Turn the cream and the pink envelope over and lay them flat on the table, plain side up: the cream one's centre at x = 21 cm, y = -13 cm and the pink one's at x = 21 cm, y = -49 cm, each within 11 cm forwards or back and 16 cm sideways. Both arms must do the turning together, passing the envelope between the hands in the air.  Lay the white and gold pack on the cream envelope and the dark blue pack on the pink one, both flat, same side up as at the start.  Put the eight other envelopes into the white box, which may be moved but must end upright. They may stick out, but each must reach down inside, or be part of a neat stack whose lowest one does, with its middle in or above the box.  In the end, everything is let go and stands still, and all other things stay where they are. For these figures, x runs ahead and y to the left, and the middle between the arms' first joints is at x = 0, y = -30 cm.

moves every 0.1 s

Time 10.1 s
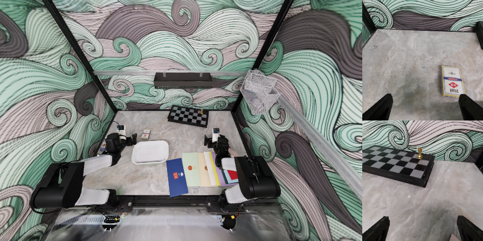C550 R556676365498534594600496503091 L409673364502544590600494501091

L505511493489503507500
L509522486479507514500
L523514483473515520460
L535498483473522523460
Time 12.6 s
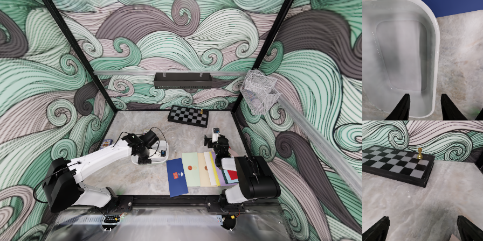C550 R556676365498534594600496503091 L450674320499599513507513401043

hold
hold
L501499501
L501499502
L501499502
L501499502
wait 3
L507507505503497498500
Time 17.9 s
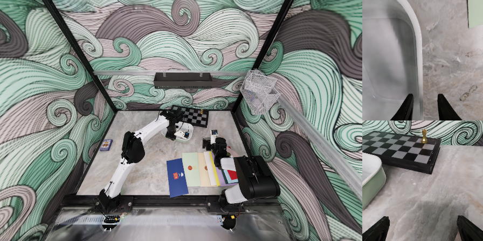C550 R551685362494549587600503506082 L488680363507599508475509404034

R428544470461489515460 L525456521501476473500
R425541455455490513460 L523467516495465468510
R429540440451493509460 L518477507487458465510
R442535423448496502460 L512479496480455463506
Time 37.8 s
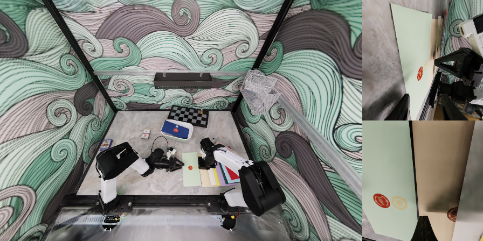C550 R534698313485599498599515499000 L501692315594535500535407502044

R491493512504502486500
R494501507502502491500
R495504504501502494500
R497502504501503497500
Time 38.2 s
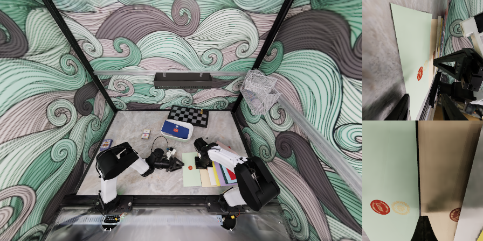C550 R533699314496600498600504500000 L501692315594535500535407502044

R496499505502502499500
R495497506502502501500
R494496506503502501500
R494496506503502501500
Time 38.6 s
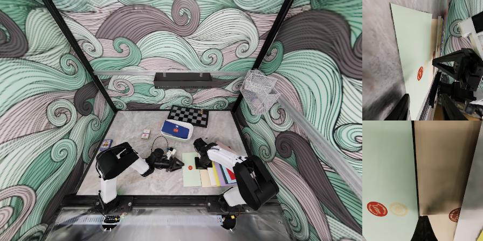C550 R533700313497600497600503499000 L501692315594535500535407502044

R494496506502501501500
R495496506
R496497506
R497498503
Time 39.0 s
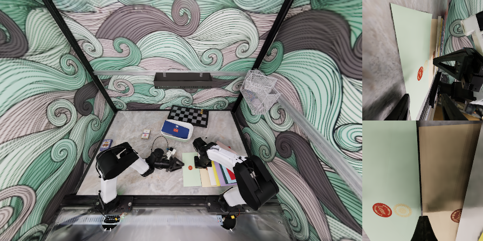C550 R532699315497600499600503498000 L501692315594535500535407502044

hold
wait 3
R497501501501500501500
R495503501
R494504500
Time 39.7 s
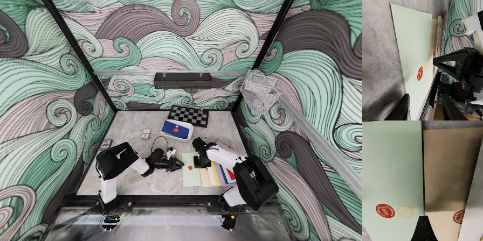C550 R531699315496600500600504499000 L501692315594535500535407502044

R495505498499499500500
R498504498
R499502498
hold
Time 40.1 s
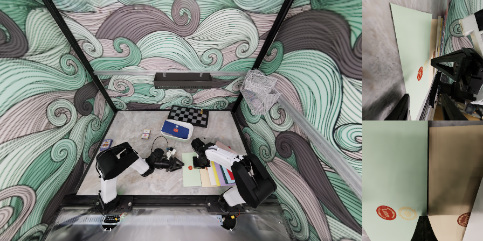C550 R530700315496600499600504499000 L501692315594535500535407502044

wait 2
R501501500
R503502501
R503506500 L499500500
R503509499
R500513497500499501500 L498500500
R500516495499498502500 L498500499500499500500
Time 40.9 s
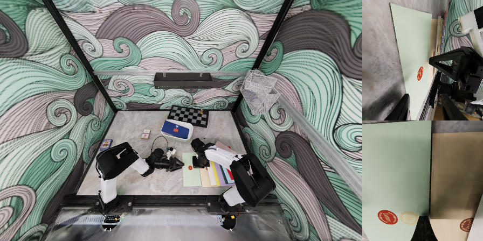C550 R529701316495600501600505499000 L501692315594535500535406502044

R496513494499496508500 L497500499
R493510494499495513500 L497500499
R494509494499494518500 L497500499
R494508494499494521500 L496500499
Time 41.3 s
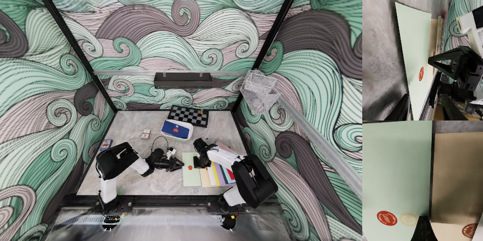C550 R529702316489599502599511500000 L501692315594535500535406502044

R496508493499495523500 L496500499
R499507493500495522500 L497500500
R503509492500497519500 L499498501
R507510492499498514500 L500497502
